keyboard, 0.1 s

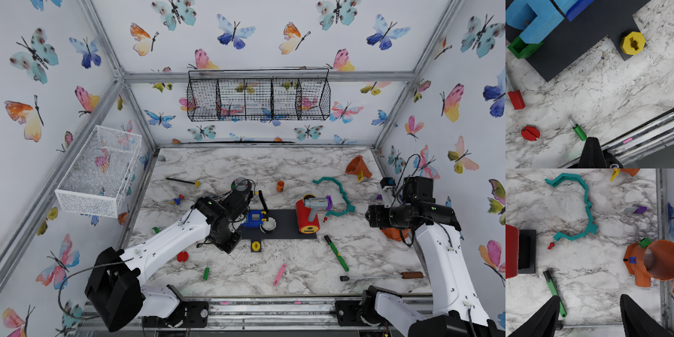R 405 690 362, 0 88 47, 100 1 0, 65. L -90 760 296, 6 100 6, 80 -1 -60, 0. Camera 881, 0 77 63, 100 0 0

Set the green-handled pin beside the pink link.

R> x1 L> a5 f4 s5 q2
